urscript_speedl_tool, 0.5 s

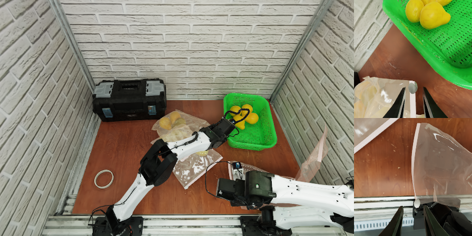R 248 744 215, 14 95 28, 99 -16 6, 33. L 203 782 539, 20 69 70, 65 44 -62, 28. Camera 883, 0 78 63, 100 0 0

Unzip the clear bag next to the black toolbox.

speedl(in_tool([0.000, 0.000, 0.000, 0.00, 0.00, 0.00]), a=5) # right
rq_move(163) # right
speedl(in_tool([-0.003, 0.002, 0.013, 0.00, 0.00, 0.00]), a=5) # left
rq_move(177) # left
